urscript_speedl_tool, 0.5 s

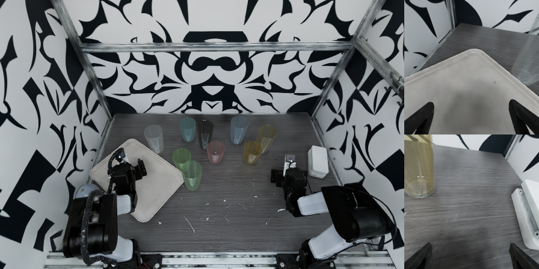R 382 844 481, 25 45 86, 96 -22 -16, 90. L -317 811 488, -28 40 87, 95 -2 31, 90. Camera 894, 0 78 63, 100 0 0

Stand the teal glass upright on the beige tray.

speedl(in_tool([0.000, 0.000, 0.000, 0.00, 0.00, 0.00]), a=5) # right
rq_move(0) # right
speedl(in_tool([0.198, 0.054, -0.009, -0.73, -0.11, 0.49]), a=5) # left
rq_move(0) # left
